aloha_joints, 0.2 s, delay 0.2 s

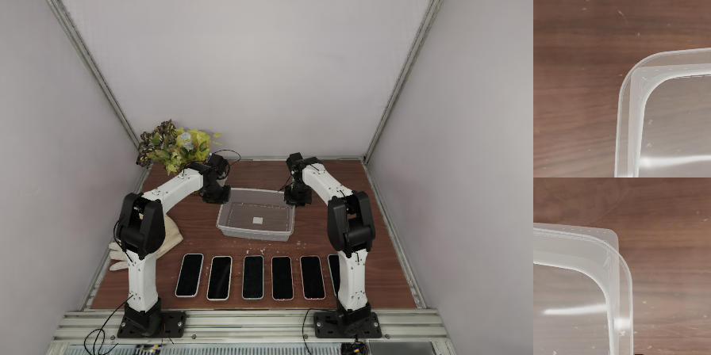R joints 17 118 99 -65 -4 24, 395 -165 95, 7 10 -99, -9 -99 -11, 9. L joints -23 120 99 -55 2 -17, 423 123 91, 21 -13 -97, -12 -99 11, 9. Camera -132 -70 871, 66 1 -75, 0 -100 -2
[-0.407, 2.086, 1.722, -0.955, 0.040, -0.298, 0.10, 0.297, 2.055, 1.725, -1.139, -0.075, 0.412, 0.09]

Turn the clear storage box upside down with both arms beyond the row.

[-0.442, 1.986, 1.704, -0.882, -0.034, -0.367, 0.00, 0.294, 1.949, 1.725, -1.095, -0.020, 0.379, 0.00]
